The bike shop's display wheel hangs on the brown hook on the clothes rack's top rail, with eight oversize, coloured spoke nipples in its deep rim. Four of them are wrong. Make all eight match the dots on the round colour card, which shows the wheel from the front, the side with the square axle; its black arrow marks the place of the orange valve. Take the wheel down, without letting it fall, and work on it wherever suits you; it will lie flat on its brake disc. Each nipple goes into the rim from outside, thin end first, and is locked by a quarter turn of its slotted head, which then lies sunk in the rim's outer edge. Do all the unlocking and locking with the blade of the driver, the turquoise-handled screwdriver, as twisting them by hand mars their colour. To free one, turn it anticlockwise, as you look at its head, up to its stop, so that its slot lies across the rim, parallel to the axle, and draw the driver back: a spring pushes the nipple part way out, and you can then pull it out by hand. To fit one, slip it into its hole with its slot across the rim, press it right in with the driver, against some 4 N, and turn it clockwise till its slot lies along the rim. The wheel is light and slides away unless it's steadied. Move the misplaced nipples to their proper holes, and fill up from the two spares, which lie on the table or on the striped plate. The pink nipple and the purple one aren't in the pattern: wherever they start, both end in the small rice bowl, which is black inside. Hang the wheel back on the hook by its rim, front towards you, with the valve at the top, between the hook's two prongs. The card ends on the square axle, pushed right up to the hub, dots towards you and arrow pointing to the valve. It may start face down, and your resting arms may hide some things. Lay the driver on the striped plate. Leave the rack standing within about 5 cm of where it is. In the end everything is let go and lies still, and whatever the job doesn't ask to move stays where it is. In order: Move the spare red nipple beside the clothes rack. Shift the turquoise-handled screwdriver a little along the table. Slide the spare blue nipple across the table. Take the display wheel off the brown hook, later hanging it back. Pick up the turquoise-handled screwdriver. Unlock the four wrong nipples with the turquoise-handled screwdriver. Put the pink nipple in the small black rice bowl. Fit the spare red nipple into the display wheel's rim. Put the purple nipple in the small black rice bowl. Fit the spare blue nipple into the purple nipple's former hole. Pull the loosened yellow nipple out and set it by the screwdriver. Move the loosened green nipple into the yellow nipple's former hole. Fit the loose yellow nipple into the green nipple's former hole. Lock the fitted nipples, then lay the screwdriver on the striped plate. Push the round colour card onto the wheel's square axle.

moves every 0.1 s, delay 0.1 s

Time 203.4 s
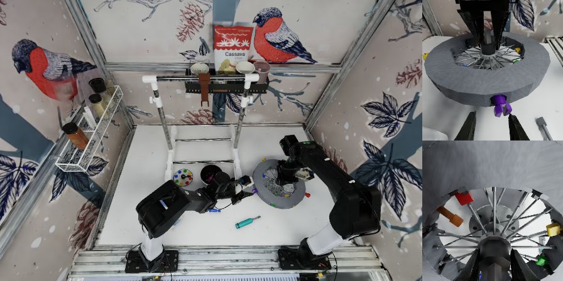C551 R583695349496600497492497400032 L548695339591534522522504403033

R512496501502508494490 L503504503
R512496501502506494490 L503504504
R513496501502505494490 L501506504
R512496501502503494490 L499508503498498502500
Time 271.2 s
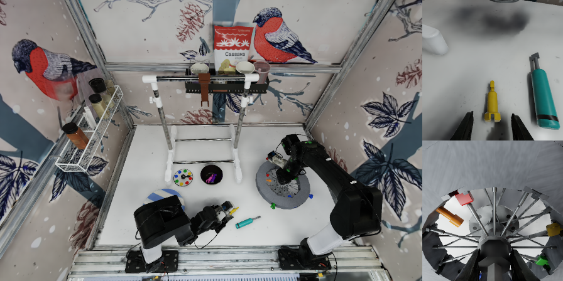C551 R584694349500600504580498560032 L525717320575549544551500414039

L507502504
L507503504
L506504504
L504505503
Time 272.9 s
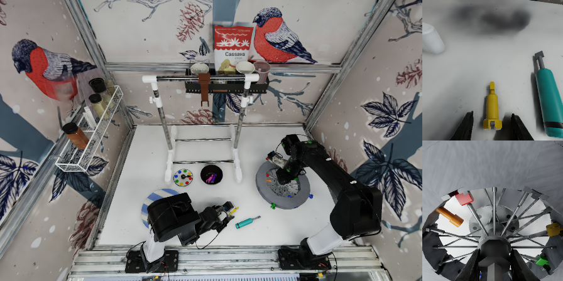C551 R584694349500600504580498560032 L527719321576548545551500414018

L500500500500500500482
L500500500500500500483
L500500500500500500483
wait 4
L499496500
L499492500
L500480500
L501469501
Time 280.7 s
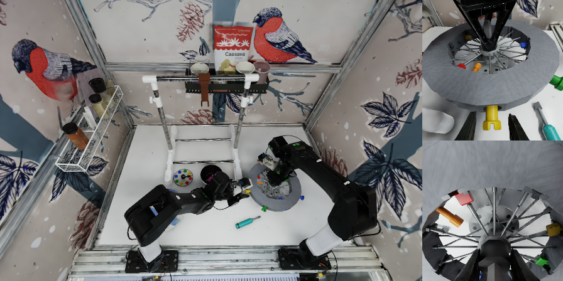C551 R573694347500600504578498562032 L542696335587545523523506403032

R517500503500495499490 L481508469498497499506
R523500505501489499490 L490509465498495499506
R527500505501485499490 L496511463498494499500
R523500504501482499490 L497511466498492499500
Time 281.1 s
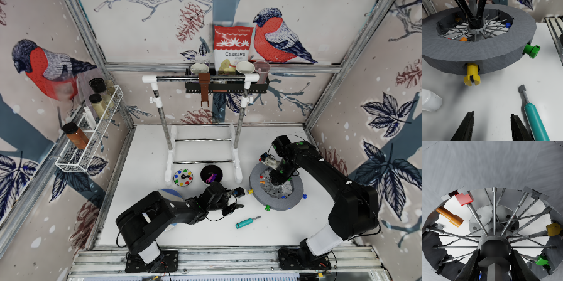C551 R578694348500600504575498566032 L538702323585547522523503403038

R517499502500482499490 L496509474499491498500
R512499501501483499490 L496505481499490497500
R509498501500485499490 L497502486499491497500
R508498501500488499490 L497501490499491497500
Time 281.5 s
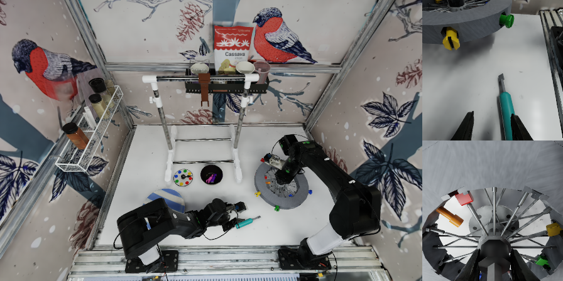C551 R582695349499600504565497576032 L537706312584549525527502404038

R506498500500491499490 L497499496500493497500
R506498500500492499490 L497500497500494498505
R504498500500492499490 L497501497500495499505
R504498500500491499490 L497503494499496499500
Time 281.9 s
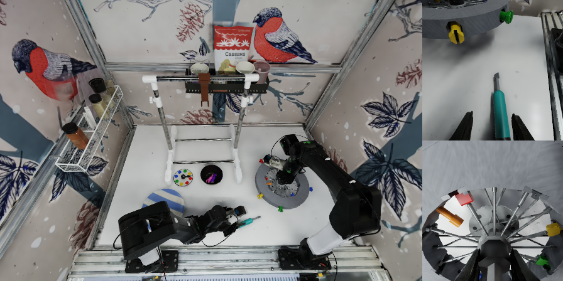C551 R583695349499600504559497581032 L537706310584547528531501405042

R504498500500491499490 L496505492499496500500
R503498500500492499490 L495505493499496500500
R504498500500492499490 L495506493499496500500
R504498500500493499490 L495505496499496500500
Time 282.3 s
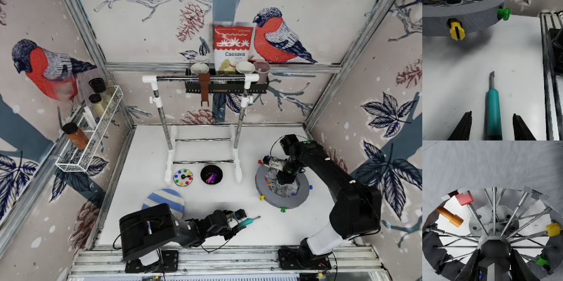C551 R583695349499600504553497585032 L537707307583547529533501405042

R503498500500477499490 L496505498499497500500
R503498500501460498490 L496504500
R503498500501447498490 L496504501
R503498500501440498490 L496506500
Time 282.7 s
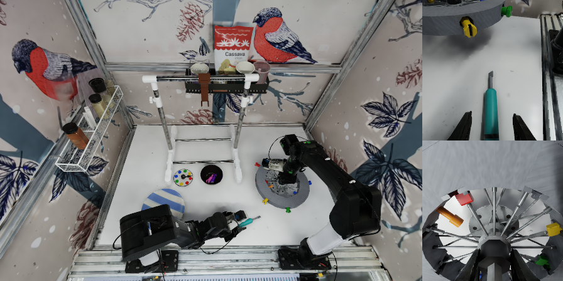C551 R583695349498600504528497596032 L537707307583546530534500406042

R504498500501436498490 L496506500
R504498500501434498490 L496505500
R504499499500444498490 L497503500
R503498499500455498490
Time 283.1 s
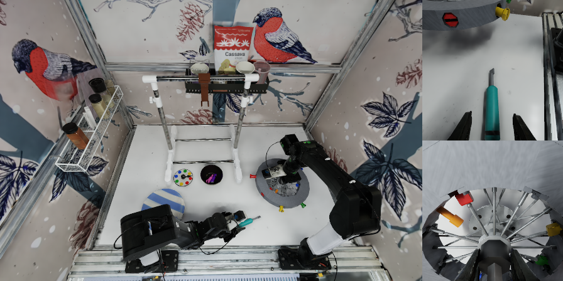C551 R584695348497600504471496595032 L536708307582547531535500406042

R503498499500471498490
R503498499500483499490
R504498499500491499490
R503498499500495499490
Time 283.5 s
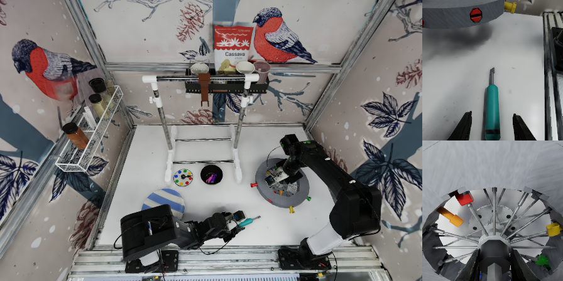C551 R584695348497600503450496587032 L536708307582547531535500406042

R503498499500497499490
R503498499
R503498499
R502499498
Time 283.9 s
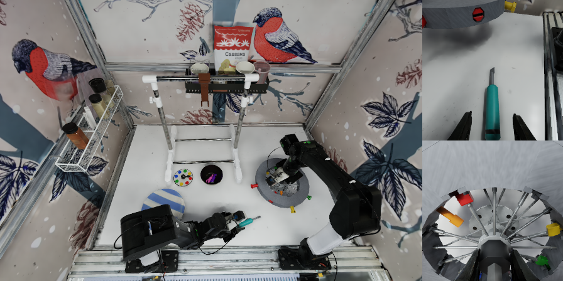C551 R584695348497600503448496585032 L536708307582548531535500406043

R502499498
R502499499
R502499498
R502499499
R502499498
R501499498
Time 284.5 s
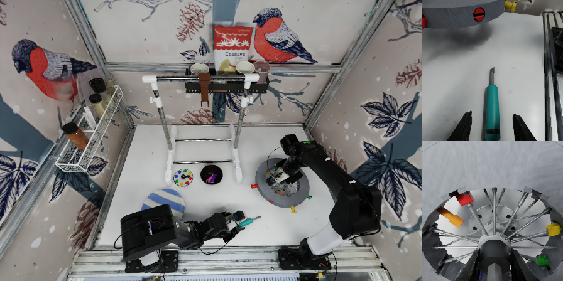C551 R585695348497600503448496585032 L536708307582548531535500406043

R501499499
hold
hold
hold
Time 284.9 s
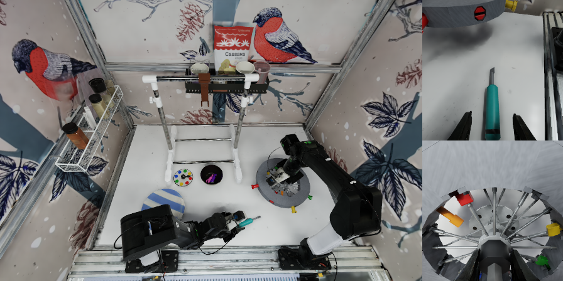C551 R585694348497600503448496585032 L536708307582548531535500406043

hold
L503502501
L506504502
L513510505
L519514507500499500500
L519508507
L519504507501499497500
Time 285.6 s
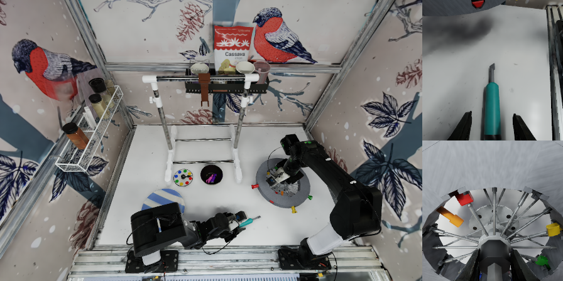C551 R585694348497600503448496585032 L539714308581550530535500406043

L517502507501499497500
L517506507
L513505505
L510504504501499498495
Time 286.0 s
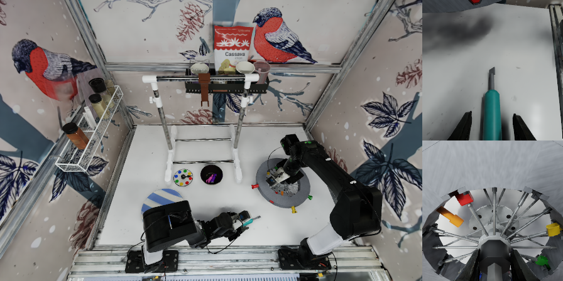C551 R585694348497600503448496585032 L542716309581549531535500406043

L508504503501499498495
L507506503
L507506503
L507505503
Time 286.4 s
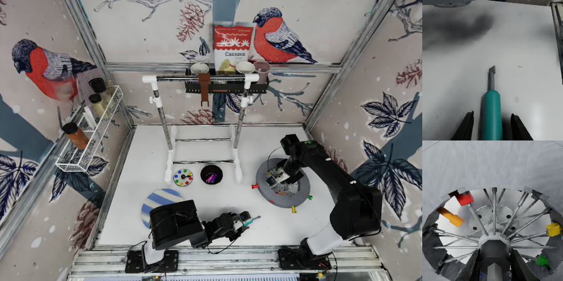C551 R585694348497600503448496585032 L543718309581549531535500406038

L507504503
L506502502
L506500502
L506499502
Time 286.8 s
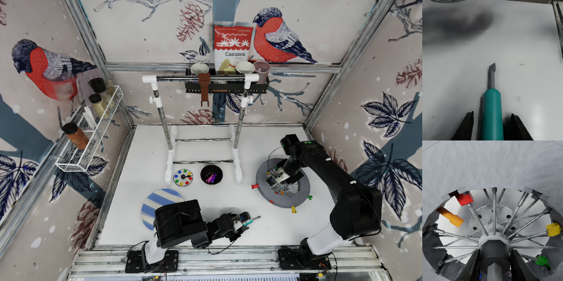C551 R585694348497600503448496585032 L543719309582549531535500406038

L505499502
L505500502
L504500502
L504501502
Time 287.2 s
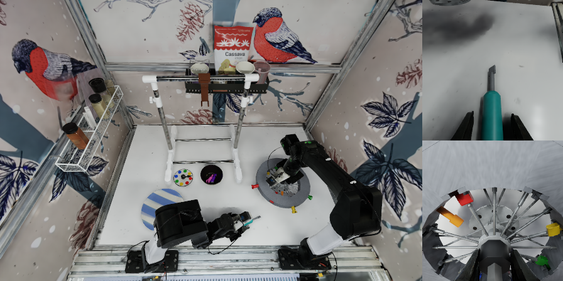C551 R585694348497600503448496585032 L544719310582548531536500407038

L502501501
hold
hold
hold
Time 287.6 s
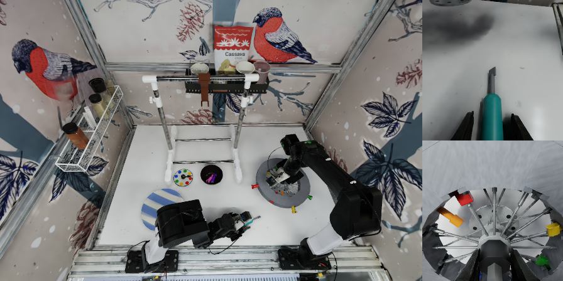C551 R585694348497600503448496585032 L544719310582548532536500407038

L500500500500500500461
L500500500500500500461
L500500500500500500480
L500500500500500500480
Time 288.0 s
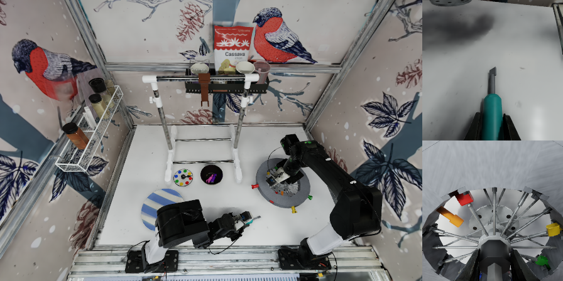C551 R585694348497600503448496585032 L544719310582548532536500407020

L500500500500500500480
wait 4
L500496500
L500492500
L499480501
L498469502
L493462513498503499490
L487464523497506499490
L480476532495508501490
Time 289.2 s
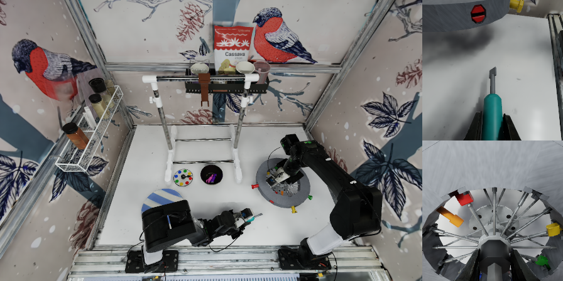C551 R585694348497600503448496585032 L543708314583545532537499407020

L478485530494512502490
L482488521493515501490
L483486518493517500490
L485483516494518499490
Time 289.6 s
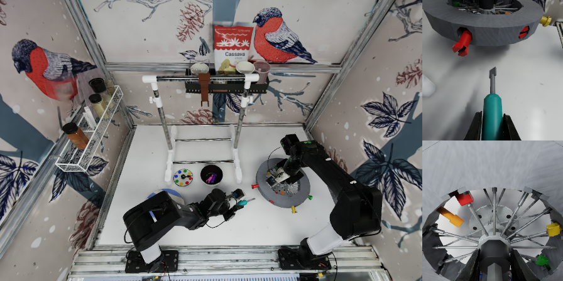C551 R585694348497600503448496585032 L536704328584547527534493406020

L486481514495517498490
L490484505496515498490
L492486500496514499490
L494488499496513499490
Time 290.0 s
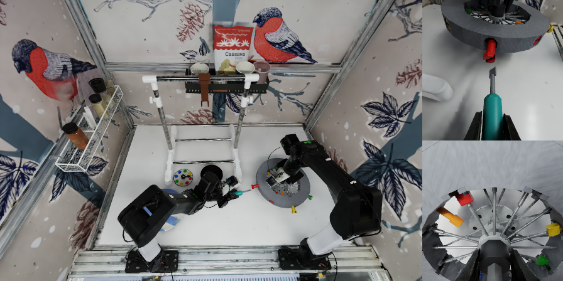C551 R585694348497600503448496585032 L532701335586547517525489404020

L494487503497511498490
L494489503497509498490
L494494500497509499490
L495496498497508500490
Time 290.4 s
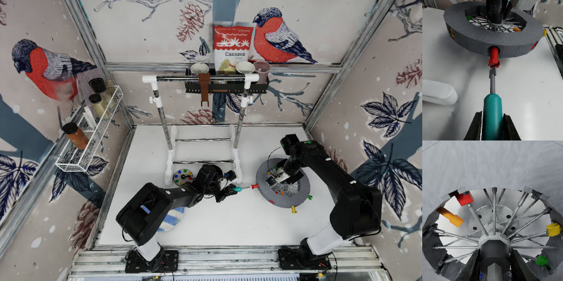C551 R585694348497600503448496585032 L531697339588546512520488403020

L495497498497507500490
L499498497497506500490
L503499497497505499490
L504500496497505499490
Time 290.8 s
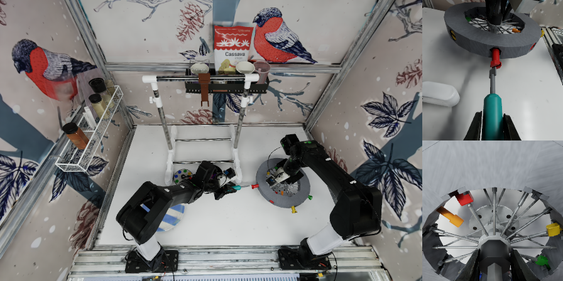C551 R585694348497600503448496585032 L531696341588546509517487402020

L502499495498504499490
L501497495498504499490
L501496495498504499490
L501496495498504499490
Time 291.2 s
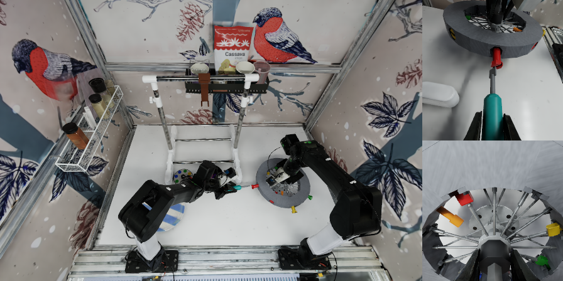C551 R585694348497600503448496585032 L531697341588547508517486402020

L501497494498504499490
L500498494499503499490
L500499496
L500499498
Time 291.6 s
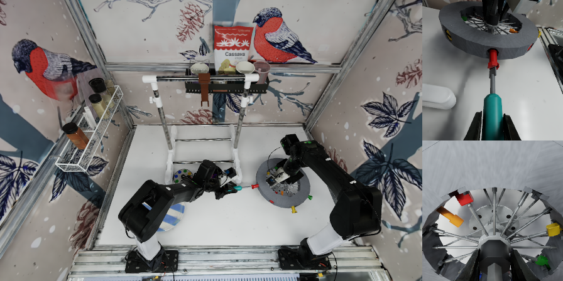C551 R585694348497600503448496585032 L531696340589546505514484402020

hold
hold
hold
hold
